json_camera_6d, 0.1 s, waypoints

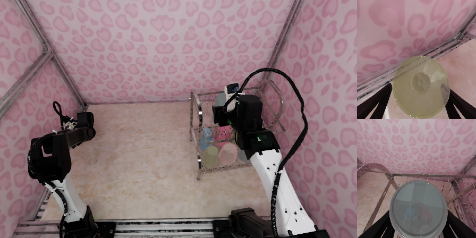R 174 -47 709, -19 -44 88, 98 -17 12, 72. L -555 91 988, -71 13 69, 48 -64 61, 93. Camera 875, -2 -64 -76
{"right": {"position": [0.174, -0.047, 0.709], "rotation": [-0.094, -0.881, -0.464, 0.978, -0.169, 0.123], "gripper": 0.072}, "left": {"position": [-0.555, 0.091, 0.988], "rotation": [-0.518, -0.761, -0.390, 0.477, -0.635, 0.607], "gripper": 0.093}}

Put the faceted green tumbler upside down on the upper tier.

{"right": {"position": [0.174, -0.041, 0.713], "rotation": [-0.105, -0.866, -0.489, 0.976, -0.184, 0.117], "gripper": 0.032}, "left": {"position": [-0.559, 0.075, 0.995], "rotation": [-0.526, -0.743, -0.414, 0.497, -0.664, 0.559], "gripper": 0.094}}
